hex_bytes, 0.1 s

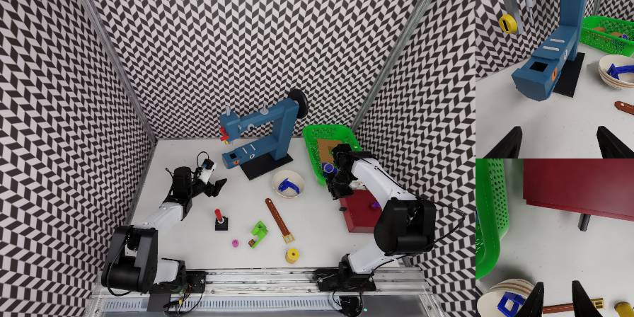R 381 758 418, 6 100 5, 13 4 -99, 32. L -97 715 484, 63 35 70, 74 1 -67, 74. Camera 884, -1 78 63, 100 2 0

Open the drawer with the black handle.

83D8218237E5818849A5C8008008008008008002D2
